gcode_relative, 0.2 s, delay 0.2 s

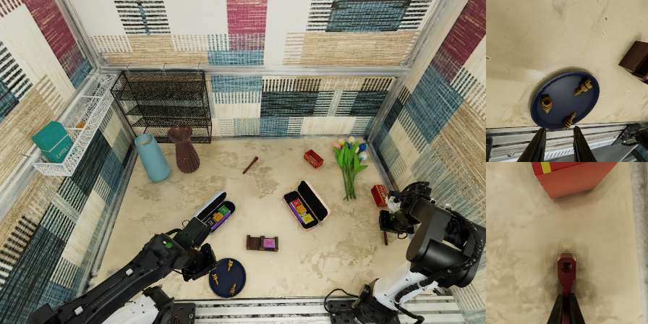R 271 -474 16, 22 -7 -97, -24 -97 2, 7. L 120 158 76, 7 -36 -93, 40 -85 35, 27. Camera -108 54 875, 63 0 -77, -1 -100 -1

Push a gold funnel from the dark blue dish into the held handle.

T1 G91 G1 X0.0 Y0.0 Z0.0 A0.0 B0.0 C0.0 S0.0
T2 G91 G1 X-0.6 Y-1.2 Z-7.9 A2.1 B2.6 C0.0 S26.1
